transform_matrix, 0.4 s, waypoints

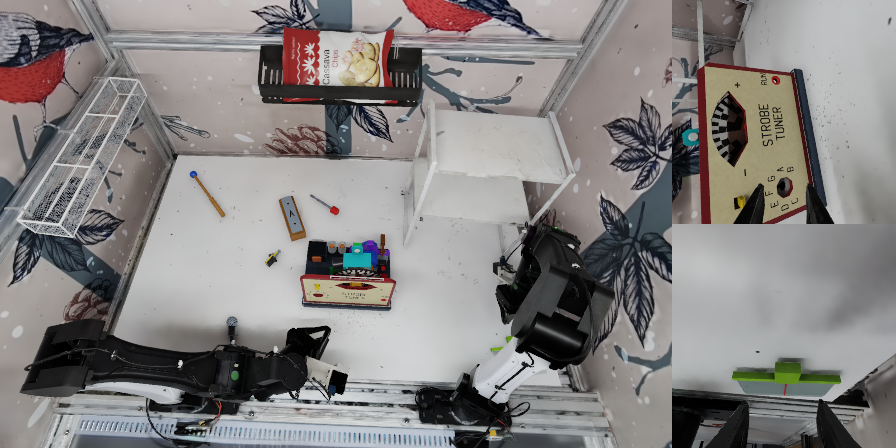R 194 -440 65, -38 -5 -92, 18 -98 -2, 45. L 118 15 124, 64 -59 -48, -50 15 -85, 26. Camera -108 -19 932, 54 2 -84, 4 -100 0
right matrix: 0.909 0.178 -0.377 0.194 0.174 -0.984 -0.045 -0.440 -0.379 -0.024 -0.925 0.065; gripper: 0.045
left matrix: -0.576 -0.503 0.645 0.118 -0.792 0.146 -0.593 0.015 0.204 -0.852 -0.482 0.124; gripper: 0.026

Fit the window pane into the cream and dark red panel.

right matrix: 0.886 0.151 -0.439 0.180 0.136 -0.989 -0.065 -0.448 -0.444 -0.002 -0.896 0.061
left matrix: -0.576 -0.502 0.645 0.117 -0.792 0.146 -0.594 0.015 0.204 -0.852 -0.482 0.124
